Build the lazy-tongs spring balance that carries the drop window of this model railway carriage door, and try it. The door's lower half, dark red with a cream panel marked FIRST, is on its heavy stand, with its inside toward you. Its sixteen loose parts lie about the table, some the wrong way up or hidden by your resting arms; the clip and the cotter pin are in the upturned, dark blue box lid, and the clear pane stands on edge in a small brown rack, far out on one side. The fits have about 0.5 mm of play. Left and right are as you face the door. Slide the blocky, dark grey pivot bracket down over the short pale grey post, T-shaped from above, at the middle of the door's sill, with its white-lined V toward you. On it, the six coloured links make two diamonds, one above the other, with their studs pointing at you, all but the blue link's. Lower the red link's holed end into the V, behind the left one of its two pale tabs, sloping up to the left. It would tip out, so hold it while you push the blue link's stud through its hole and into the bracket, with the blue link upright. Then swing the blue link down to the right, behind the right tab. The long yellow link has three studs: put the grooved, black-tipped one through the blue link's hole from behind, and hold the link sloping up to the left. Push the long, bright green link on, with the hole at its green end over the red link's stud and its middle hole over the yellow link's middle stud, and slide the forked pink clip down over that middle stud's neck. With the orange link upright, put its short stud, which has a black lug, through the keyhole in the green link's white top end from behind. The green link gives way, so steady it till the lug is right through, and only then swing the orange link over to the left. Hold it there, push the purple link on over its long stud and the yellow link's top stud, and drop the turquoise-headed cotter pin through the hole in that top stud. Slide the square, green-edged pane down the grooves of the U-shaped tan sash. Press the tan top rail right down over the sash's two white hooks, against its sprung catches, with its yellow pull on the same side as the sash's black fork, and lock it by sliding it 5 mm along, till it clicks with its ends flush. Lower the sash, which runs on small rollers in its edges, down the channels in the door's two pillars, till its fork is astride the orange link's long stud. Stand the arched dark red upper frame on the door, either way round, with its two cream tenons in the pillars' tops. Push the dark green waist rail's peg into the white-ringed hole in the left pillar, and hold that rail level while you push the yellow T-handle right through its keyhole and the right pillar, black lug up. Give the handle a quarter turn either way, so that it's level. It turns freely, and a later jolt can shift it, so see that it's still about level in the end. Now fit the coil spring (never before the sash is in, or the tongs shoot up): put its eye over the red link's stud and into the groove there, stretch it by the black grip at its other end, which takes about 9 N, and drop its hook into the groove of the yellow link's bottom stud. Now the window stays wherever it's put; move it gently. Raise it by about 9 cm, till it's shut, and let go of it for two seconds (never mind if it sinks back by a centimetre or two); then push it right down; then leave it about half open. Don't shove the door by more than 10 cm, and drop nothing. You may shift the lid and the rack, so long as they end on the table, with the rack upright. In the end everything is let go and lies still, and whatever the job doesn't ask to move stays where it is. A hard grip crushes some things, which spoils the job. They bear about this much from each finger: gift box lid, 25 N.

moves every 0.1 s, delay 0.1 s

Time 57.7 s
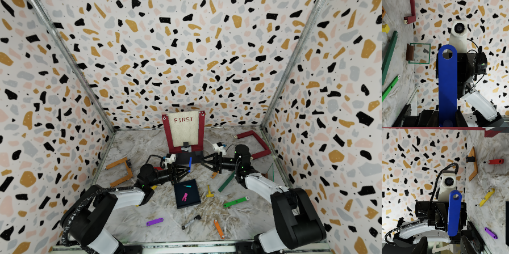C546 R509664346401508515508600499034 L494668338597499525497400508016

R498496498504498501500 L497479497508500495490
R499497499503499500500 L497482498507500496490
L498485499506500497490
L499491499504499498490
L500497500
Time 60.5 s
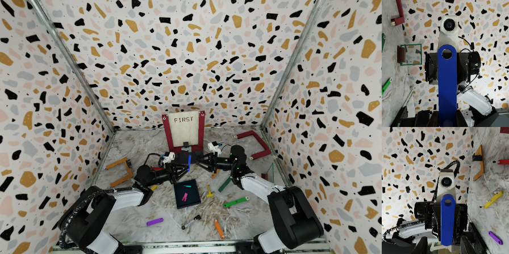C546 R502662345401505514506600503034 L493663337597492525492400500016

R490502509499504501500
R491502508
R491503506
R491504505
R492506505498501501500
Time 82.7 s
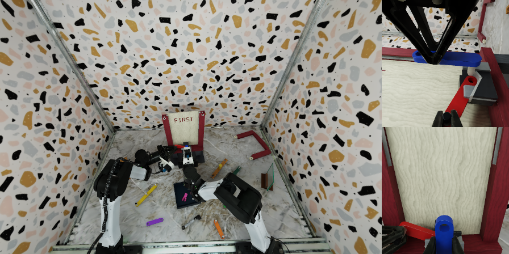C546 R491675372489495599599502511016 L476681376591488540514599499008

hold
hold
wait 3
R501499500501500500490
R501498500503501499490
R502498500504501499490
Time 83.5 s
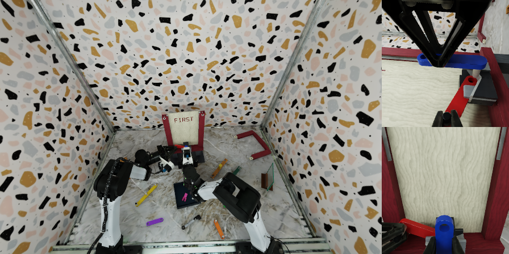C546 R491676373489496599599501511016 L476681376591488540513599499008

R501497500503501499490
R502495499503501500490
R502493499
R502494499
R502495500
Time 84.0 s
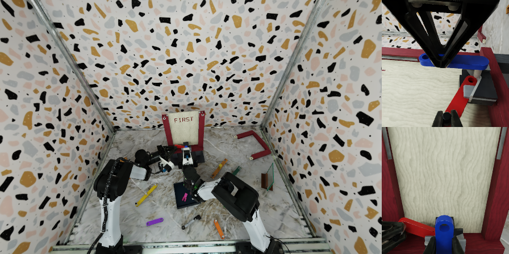C546 R491676373489494599599500511016 L476681376591488540513599499008

R501498500
hold
hold
hold
hold
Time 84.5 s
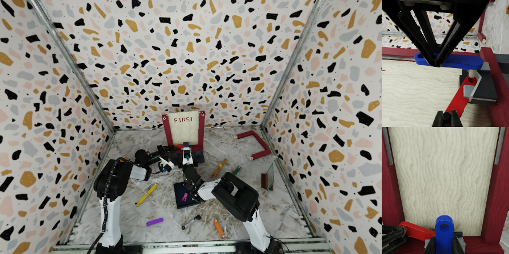C546 R491675373489492599599501511016 L476681376591488540513599499008

hold
R500501502
R500501503
R500501504499501500490
R500501504
R499501504
R500503503
R500505503
R500505503
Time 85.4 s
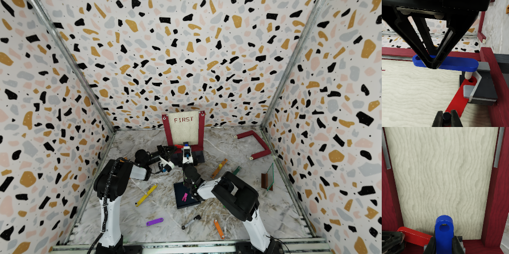C546 R491674374490491599599502510016 L476681376591488540513599499008

R499505502
R499505502
R499504502
R499504502
R499503502
R499502501
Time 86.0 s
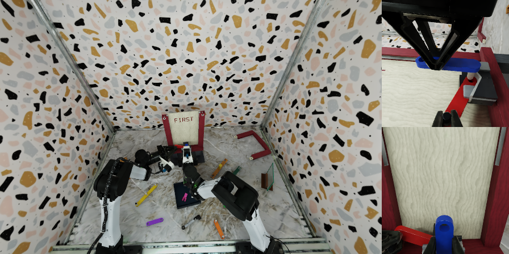C546 R491675375490493599600500510016 L476681376591488540513599499008

hold
hold
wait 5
R500499501
hold
hold
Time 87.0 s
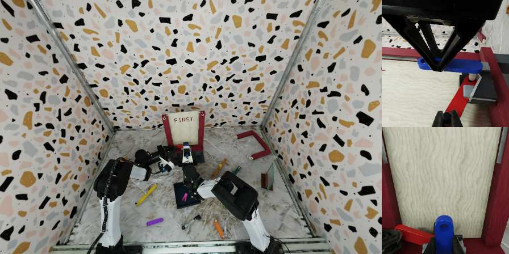C546 R491675375490493599600500510016 L476681376591488540513599499008

hold
hold
hold
R500500501
hold
R500500501
R500500502
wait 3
R500500502
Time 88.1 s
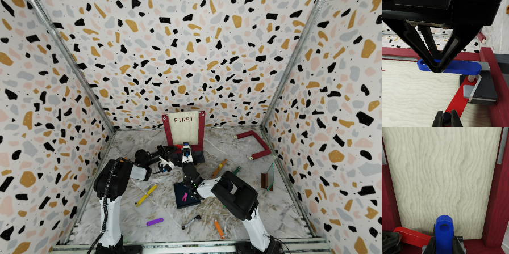C546 R491675375490493599600501510016 L476681376591488540513599499008

R500500502
R500500502
R500500502
R500500502
R500500502
R500500502
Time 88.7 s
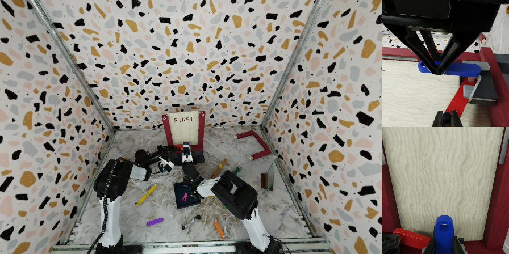C546 R491675376490493599599501510016 L476681376591488540513599499008

R500500502
R500500502
R500500502
R500500502
hold
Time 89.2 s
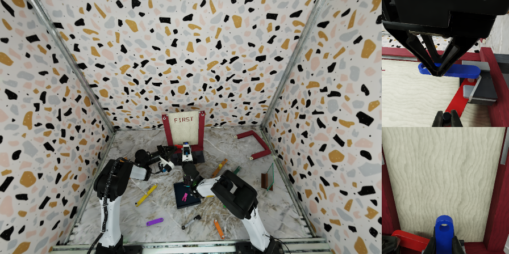C546 R490675377490493599600501510016 L476681376591488540513599499008

hold
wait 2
L500499500500500500514
L500500500500500500508
L499499500500500500505
L499495500
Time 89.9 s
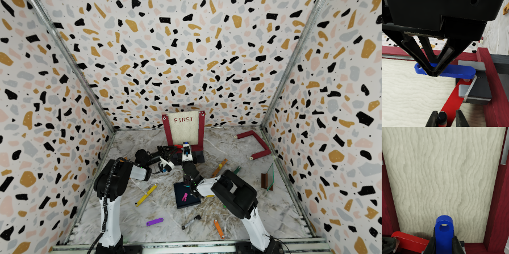C546 R491675377490493599600501510016 L476682376591489541513599497016

L500496500
L500496500
L500496500
L500496500
L500497500
L500497500
L500497500
L500497500
L500497500
L500497500
L500497500
L500497500
L500497500
L500497500
L500497500
L500497500
L500497500
L500497500
L500497500
L500497500
L500497500
L500497500
L500498500
L500498500
L500498500
L500498500
L500498500
hold
R500500500
R500500501
R500500503
R500499504
R501499505
R501499506
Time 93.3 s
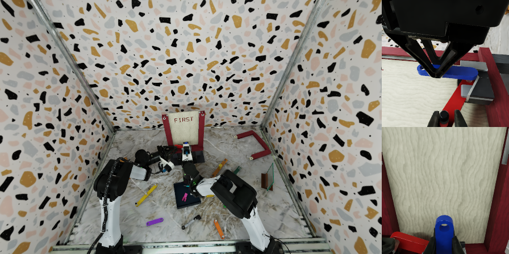C546 R490675378490493599600501510016 L476682376591489540513599498015

R501499506499500500490
R502498507
R502498506
R502498506
R503498506500500501490
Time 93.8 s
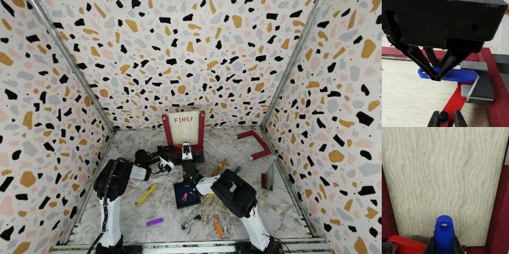C546 R490675379490493599600501510016 L476682376591489540513599498015

R503497506
R503497506
R503497506
R503496505
R504496505
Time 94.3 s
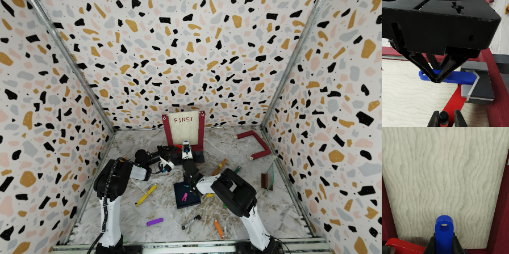C546 R490675381490493599599501511016 L476682376591488540513599498015

R504496505
R504496505
R504496505
R505496505
R504496505
R504496505
R504496505
R504496505
R504496505
R504496505
R506497505500501508490
R509499505499500514490
R511501504497500524490
R513502503496499532490
R515504503496498537490
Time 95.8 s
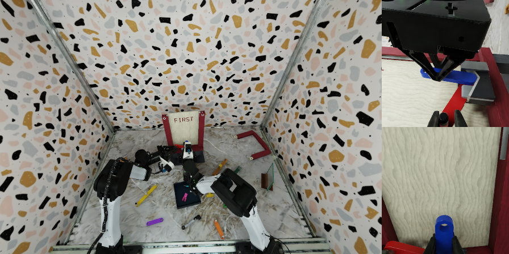C546 R491676381492494599599513509016 L476682376591488540513599499015

R515505503496496539490
R514507502496496540490
R513508502496496540490
R512509502496496540490
R510509502495496539490
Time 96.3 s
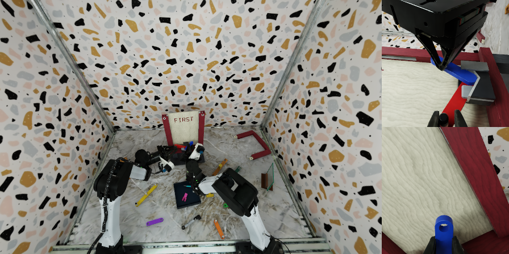C546 R496677381495494600582556507016 L476682376591488540513599498015

R509510502495496537490
R508510502496496535490
R506509501496496527490
R504507501497496520490
R502505501498497512490
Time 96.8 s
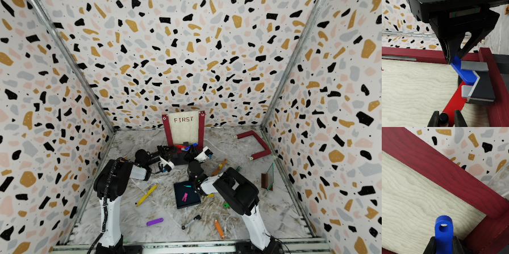C546 R500681382497496600553585505016 L476682376591489540513599498015

R501503500499497507490
R500502500499497503490
R499501500499497502490
hold
hold
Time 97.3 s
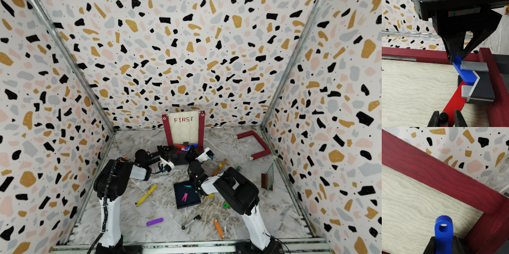C546 R500682382497497600546589504016 L476682376591489540513599498015

R499500500500497500514
R499500500500497500509
R499500500500497499506
R497500497
R496500496
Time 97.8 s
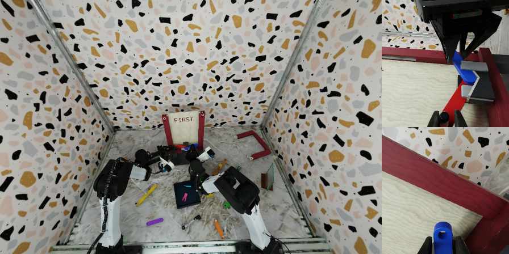C546 R501682383496497600545589504024 L476682376591489540513599498015

R498500496
R500500497
R501500497
R500499498
R500498498
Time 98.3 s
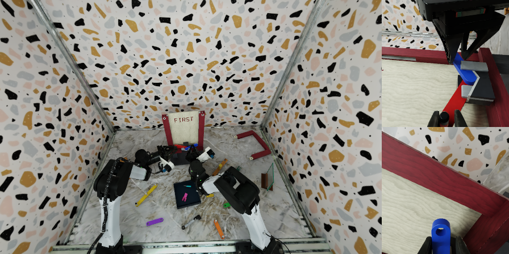C546 R501683382494498600546589504024 L476682376591489540513599498015

R500497499
R500497499
R499497499
R499497499
R500497499
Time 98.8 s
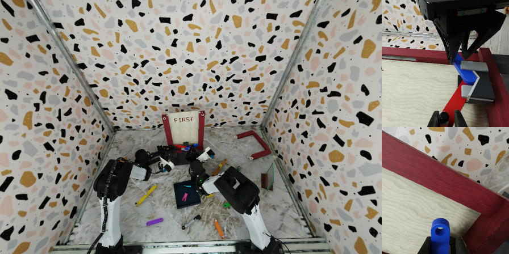C546 R501683382494498600546588504024 L476682376591489540513599498015

R501497500
R501497500
R501496501
R501497501
R501497501
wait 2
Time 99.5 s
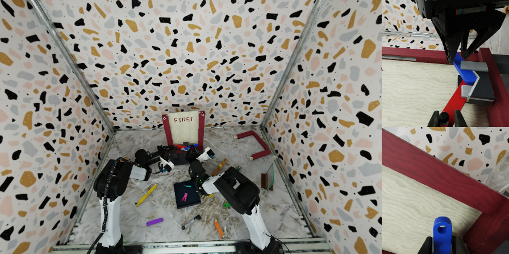C546 R500682382494498600546589505024 L476682376591489540513599498015

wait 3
R499500496 L496500499
R498500491 L491500499501499500500
R501500483 L482502494498499501500
R502500475500501501500 L474503491496498501500
R503500466 L466510488486493502500
R503500461 L465517486478488503500
R503501462 L469525479467480506500
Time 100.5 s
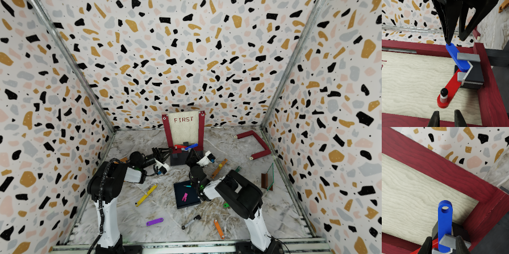C546 R501682373492498600546588505024 L468683372589493545512599492015

R503502466 L471531476460474508500
R504502480 L471535472456469511500
R504501491 L469540471453466512500
R504501498 L469545466450465513520
R504502499 L468549461448464513520
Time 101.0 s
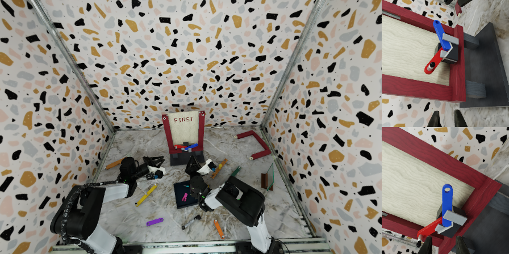C546 R500682364493497600545589506024 L458684359571523567514589456019

R503503499 L466549458447464513511
R502503499 L464549454447464512500
R502503499 L464544454448464512500
R501503499 L464533455451464512500
R500503499 L466526454453464512500
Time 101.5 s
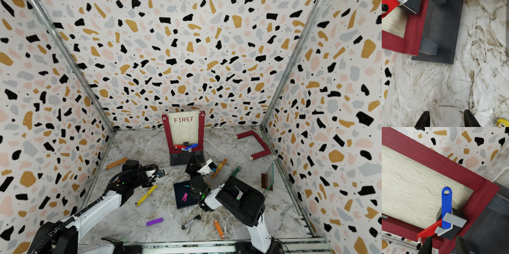C546 R501682364495497600545589506024 L450692345539567564531556423034

R499502499 L467522452453465512500
R499502499 L468521450453465512500
R499502499 L468522450453465512500
R499502500 L469522451454467513500
L471519453457469512500
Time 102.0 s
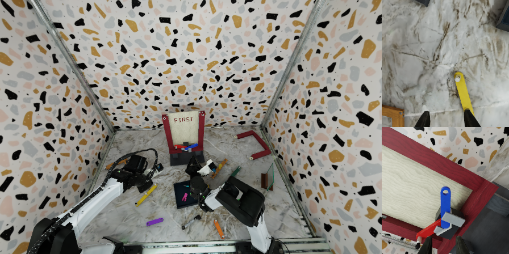C546 R501682363495497600545589505024 L442695333511594532560519422034

L476514463466476510500
L481510472473482508500
L486506481482489506500
L491504488488494504500
L494503491492497503500
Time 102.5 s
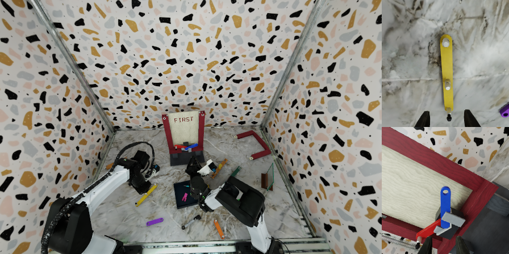C546 R501682363495497600545589505024 L437698326500600502577501436034

L495502493494498503500
L495502495495499503500
L495502495495499503500
L496502496496500502500
L497502497497500501500
